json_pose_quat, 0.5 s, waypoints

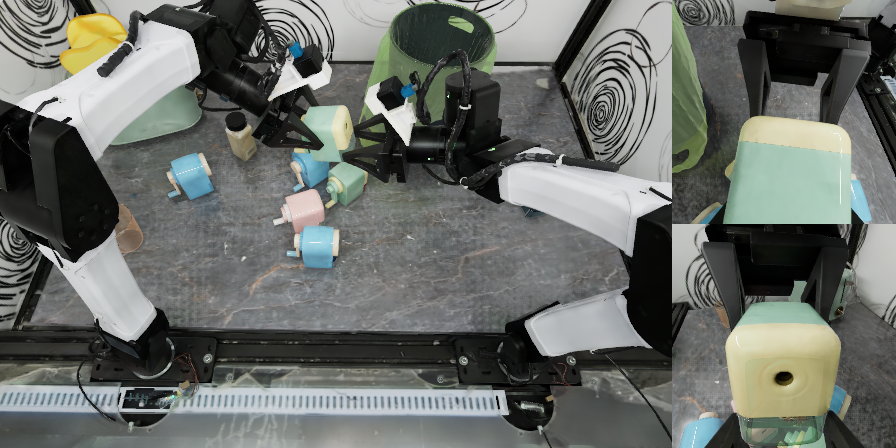R 294 -29 213, 23 94 -26, 97 -25 -3, 55. L 308 31 231, -14 -82 -56, -99 13 6, 56. Camera -129 -1 703, 49 0 -87, 1 -100 0
{"right": {"position": [0.294, -0.029, 0.213], "rotation": [0.382, -0.631, -0.481, -0.473], "gripper": 0.055}, "left": {"position": [0.308, 0.031, 0.231], "rotation": [0.369, 0.594, -0.654, 0.289], "gripper": 0.056}}

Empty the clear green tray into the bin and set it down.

{"right": {"position": [0.293, -0.029, 0.213], "rotation": [0.383, -0.631, -0.481, -0.473], "gripper": 0.050}, "left": {"rotation": [0.370, 0.593, -0.653, 0.290], "gripper": 0.040}}
